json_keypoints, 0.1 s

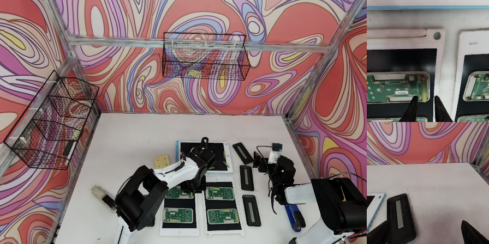R 413 -308 95, 94 -5 -33, -6 -100 -2, 91. L 271 37 38, 3 -3 -100, -4 -100 3, 20. Camera -87 114 894, 66 -4 -75, -3 -100 3
{"right": {"points": [299.7, -301.7, 133.6, 416.5, -253.0, 95.7, 409.4, -363.3, 93.4]}, "left": {"points": [266.5, 41.1, 157.5, 269.8, 17.6, 38.2, 271.4, 57.4, 37.0]}}

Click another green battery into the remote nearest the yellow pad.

{"right": {"points": [299.7, -301.7, 133.7, 416.5, -253.0, 95.8, 409.5, -363.3, 93.5]}, "left": {"points": [293.7, 32.9, 189.6, 308.3, 3.8, 71.9, 311.7, 49.1, 69.9]}}
